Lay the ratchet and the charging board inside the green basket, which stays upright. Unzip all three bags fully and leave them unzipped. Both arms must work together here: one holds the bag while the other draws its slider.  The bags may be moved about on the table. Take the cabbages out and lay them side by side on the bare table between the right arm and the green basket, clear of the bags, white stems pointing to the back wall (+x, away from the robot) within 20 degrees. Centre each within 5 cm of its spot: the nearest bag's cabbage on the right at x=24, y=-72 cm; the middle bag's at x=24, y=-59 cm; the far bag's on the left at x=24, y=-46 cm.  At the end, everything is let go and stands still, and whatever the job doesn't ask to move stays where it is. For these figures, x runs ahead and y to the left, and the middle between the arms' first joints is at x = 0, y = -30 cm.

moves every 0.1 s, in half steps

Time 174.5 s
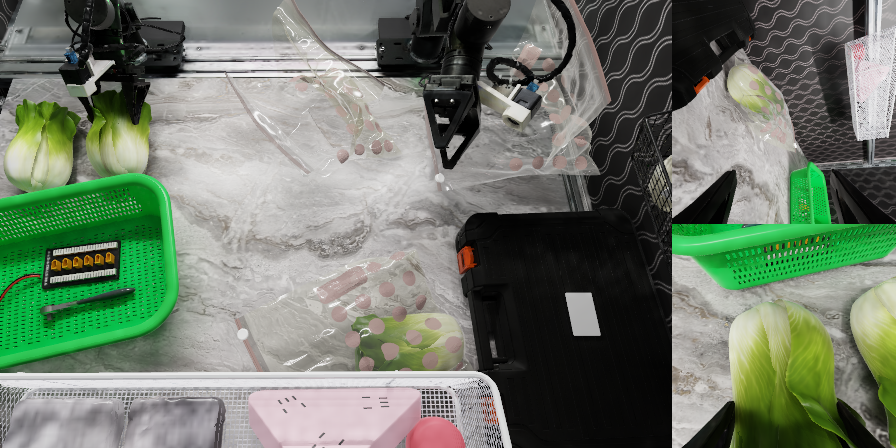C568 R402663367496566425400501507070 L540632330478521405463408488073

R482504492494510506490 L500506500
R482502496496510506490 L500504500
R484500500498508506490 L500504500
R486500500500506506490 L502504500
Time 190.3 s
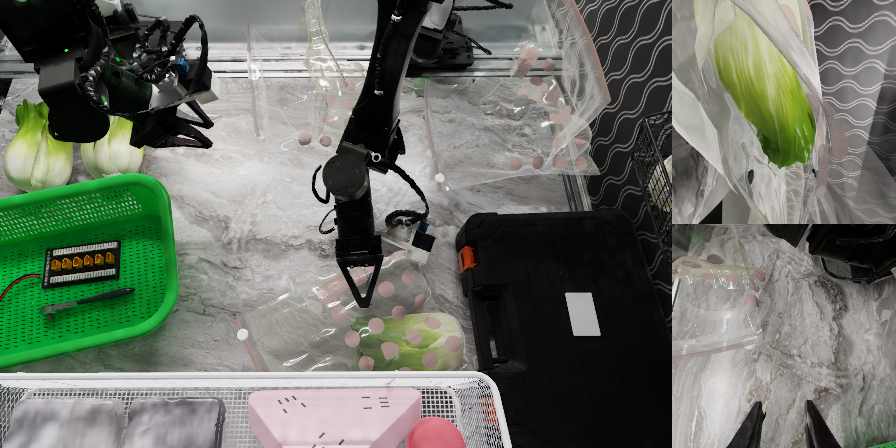C568 R454636341567574501501501400031 L512659282509531405499405469046

L502508502504500498494
L498500514504506498494
L498492524502510498504
L498480540500514498500
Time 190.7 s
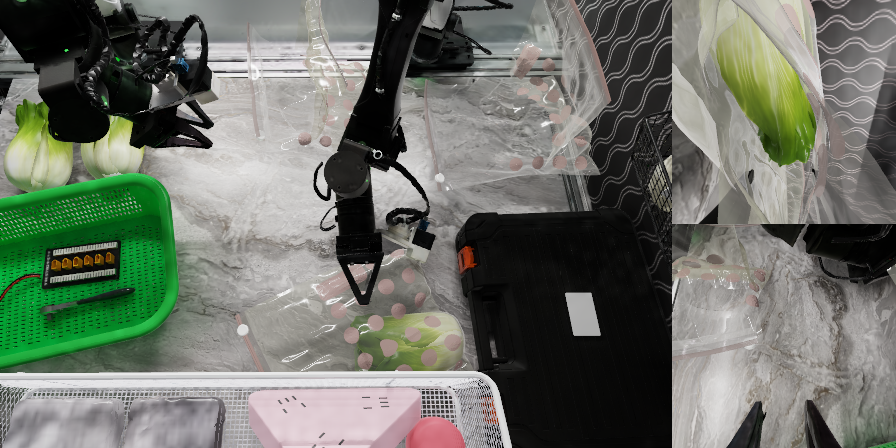C568 R454636341567574501501501400031 L511659284507532405498405468046

L498468548498516500500
L500464562498520500500
L504462572496522500504
R500504496488496502500 L504464580494522500500
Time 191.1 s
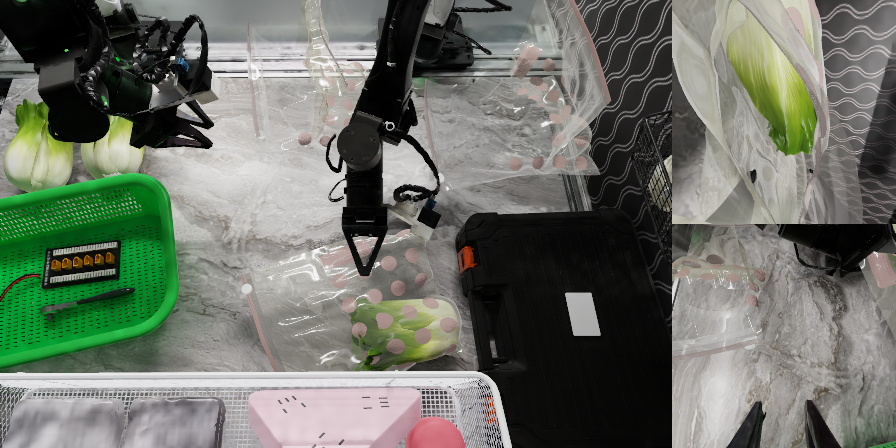C568 R454636341567574501501501400031 L512659296498536407494407465042

R500508490474492502500 L504466580492522502504
R500510490470492502500 L502468560490520502500
R498504492464490502500 L502470560490520502504
R500492490458488500500 L502472564490520502500
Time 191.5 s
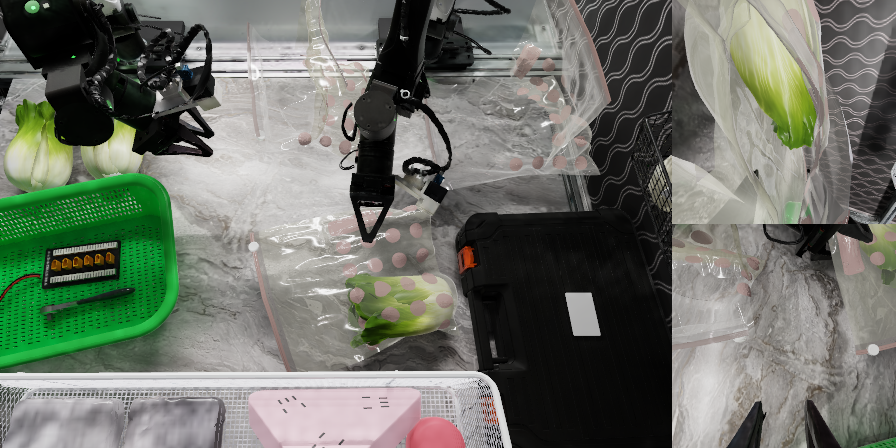C568 R453640340566575496503492400031 L514659309489536408491407464039

R504488492460488498500 L502472560490518502500
R510496494460486498500 L504470562488520502504
R516504494462486500500 L502470560488520502500
R516508496466488500500 L504468556488518502500
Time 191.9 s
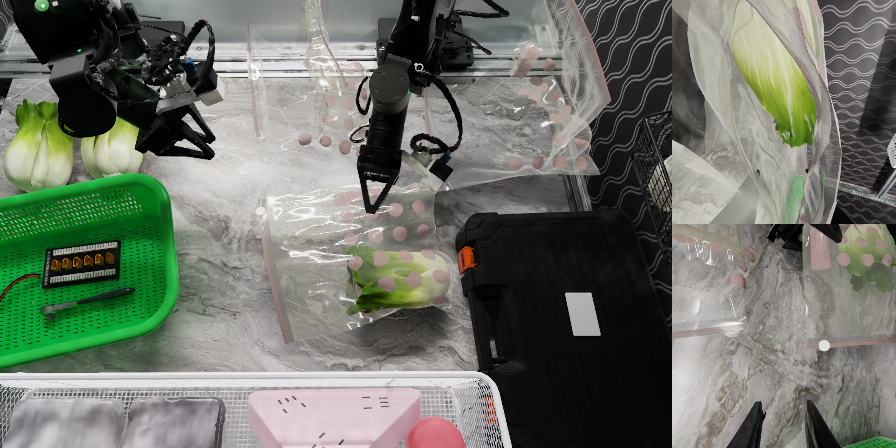C568 R453642340566574489507480402031 L515659320481536409488407465037

R522508496472490500500 L502474544488514504500
R524508496478492500500 L500480530488512504504
R526508498482494498500 L500482522488510504500
R524508498486496498500 L500484520490508502500
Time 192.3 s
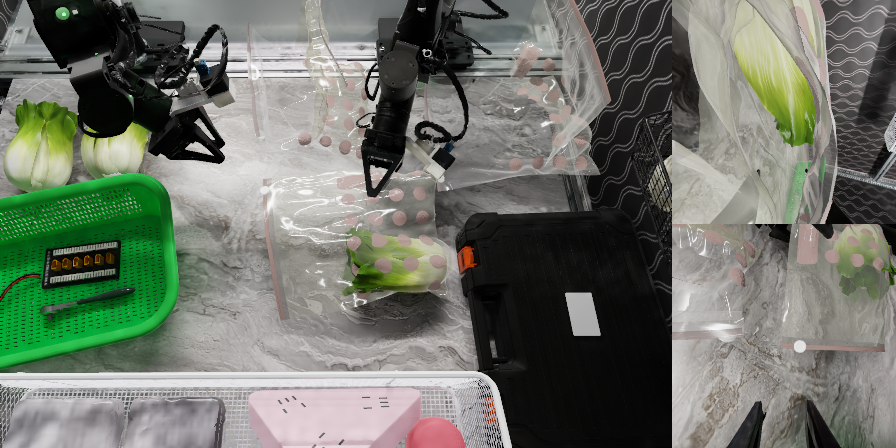C568 R456646340567573486511472405031 L516659328475535410487406467037

R520510500488498500500 L500486516492506502500
R518508498490498500500 L500488514494506502500
R518508500494498500500 L500490514494506502500
R516510500 L500492514496506500500
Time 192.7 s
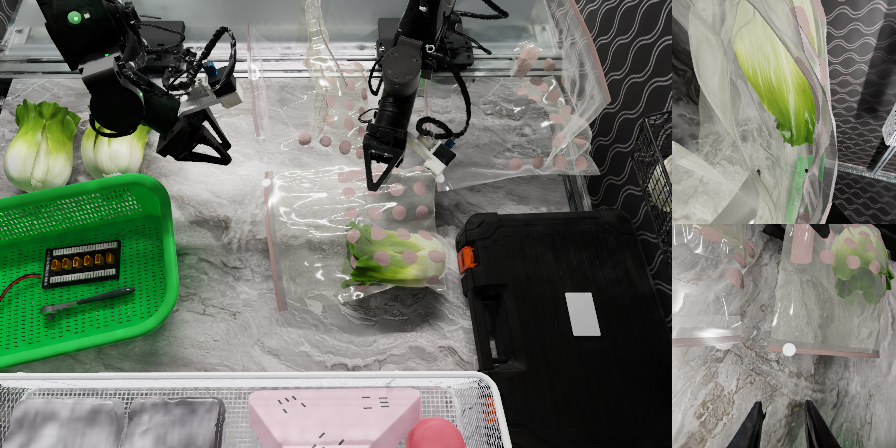C568 R458647340567573484512468406031 L517660330473534410486406468037

R516516502 L500494514496504500500
R514516504 L500494512
R510510504 L502494508
R506504502 L502494504
